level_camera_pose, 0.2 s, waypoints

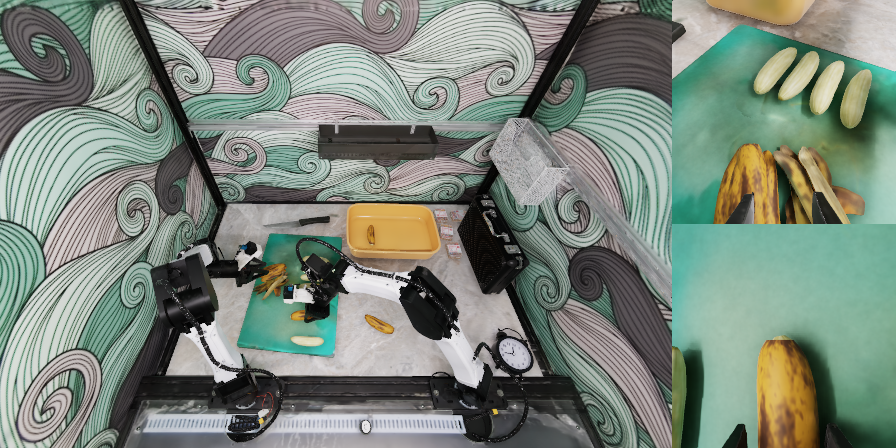R -88 858 352, -48 86 -19, -3 20 98, 42. L -242 801 485, 80 50 32, 38 -2 -93, 30. Camera 892, 0 76 65, 100 0 0
R478715338452586481497520598042 L440700371580550532538498407030

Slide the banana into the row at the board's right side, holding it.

R478710339449584484498517599042 L445697364583549528532499405031
